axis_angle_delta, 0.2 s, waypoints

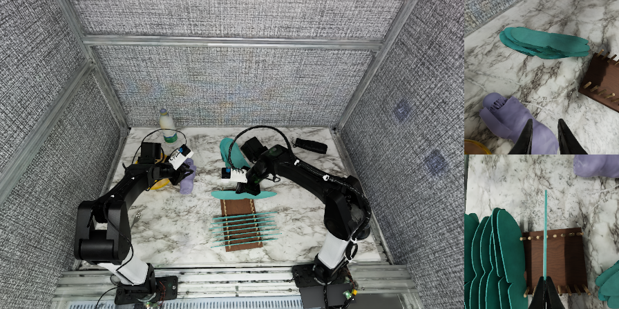R 285 -29 136, -4 49 -87, 100 -5 -8, 2. L 395 164 137, 42 -66 -62, -84 -54 1, 25. Camera -123 50 896, 61 -7 -79, -8 -100 3

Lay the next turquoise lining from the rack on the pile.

right position: 12.8 -1.7 0.8; rotation: 0.20 0.55 -0.81 35.6; gripper: 0.0
left position: -0.1 0.0 0.0; rotation: 0.98 0.02 0.22 0.9; gripper: 2.6
